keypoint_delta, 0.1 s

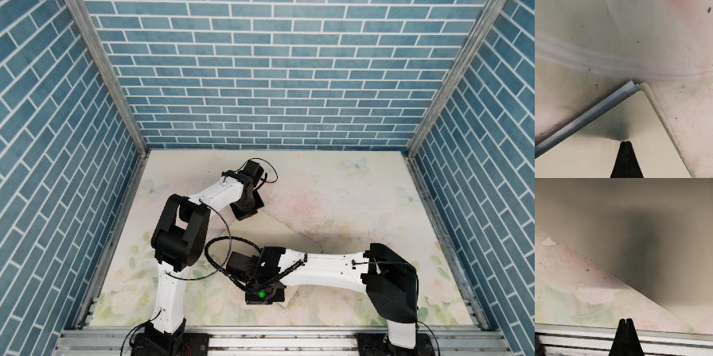R -3 845 249, -7 100 3, 100 7 2, 0. L -47 861 541, 12 97 21, 89 -20 40, 0. Camera 896, 1 78 63, 100 -1 0

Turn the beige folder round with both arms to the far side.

R509509493499501499499501499 L511504497503499503502499503
